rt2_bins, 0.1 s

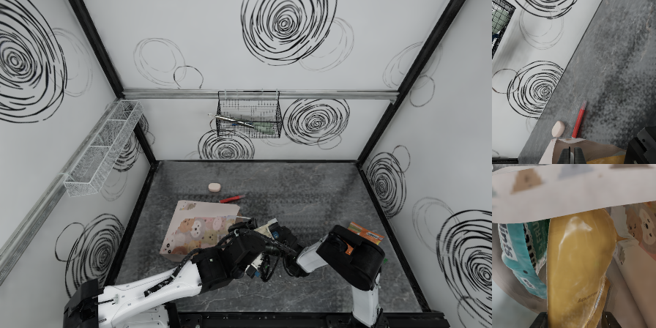R 260 84 99, 28 94 -18, 0 19 98, 38. L 255 40 252, 88 -28 -39, -48 -49 -73, 3. Camera -75 64 892, 67 0 -74, 0 -100 1

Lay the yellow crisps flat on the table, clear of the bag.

0 128 128 128 128 128 128 152 128 128 128 128 128 128 255
